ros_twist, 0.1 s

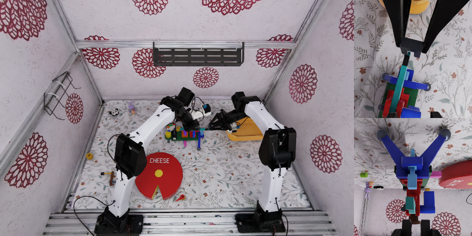R 415 -128 159, 0 76 -65, -100 0 -1, 25. L 392 -42 191, 15 -56 -82, -97 -26 -1, 29. Camera -129 61 885, 64 -1 -77, -1 -100 0

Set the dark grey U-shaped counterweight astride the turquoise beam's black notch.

right_twist: {linear: {x: -0.004, y: 0.007, z: -0.001}, angular: {x: 0.00, y: 0.00, z: 0.00}}
right_gripper: {position: 0.013}
left_twist: {linear: {x: 0.000, y: 0.000, z: 0.000}, angular: {x: 0.00, y: 0.00, z: 0.00}}
left_gripper: {position: 0.030}
